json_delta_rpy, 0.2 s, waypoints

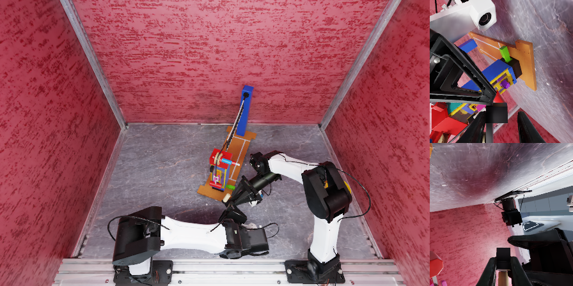R 219 -25 126, -49 80 -34, -87 -45 19, 14. L 185 -1 133, 87 0 -50, -43 51 -75, 35. Camera -127 61 893, 64 -1 -77, 0 -100 1

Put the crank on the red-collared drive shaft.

{"right": {"position": {"x": -0.9, "y": -0.7, "z": 0.0}, "rotation": {"roll": 0.2, "pitch": 0.1, "yaw": -0.1}, "grip": 0.00}, "left": {"position": {"x": -13.0, "y": -2.0, "z": 14.2}, "rotation": {"roll": -1.3, "pitch": 0.2, "yaw": 0.9}, "grip": 0.40}}
